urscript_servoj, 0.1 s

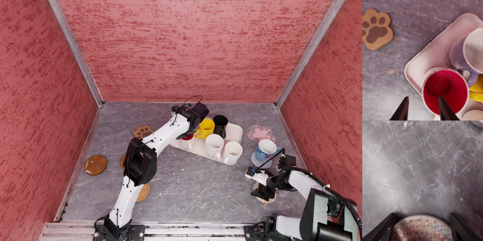R joints -18 75 30 -41 -27 -81, 196 -294 14, 20 40 -90, 89 -45 -1, 74. L joints -38 128 121 -70 -27 -63, 424 62 131, 43 24 -87, 47 -88 -1, 41. Camera -119 62 883, 63 0 -77, 0 -100 1
servoj([-0.3174, 1.3117, 0.5290, -0.7215, -0.4779, -1.4115]) # right
rq_move(56) # right
servoj([-0.6712, 2.2355, 2.1077, -1.2170, -0.4716, -1.1030]) # left
rq_move(145) # left

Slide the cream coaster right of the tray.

servoj([-0.3689, 1.3179, 0.5829, -0.8310, -0.4241, -1.4617]) # right
rq_move(148) # left
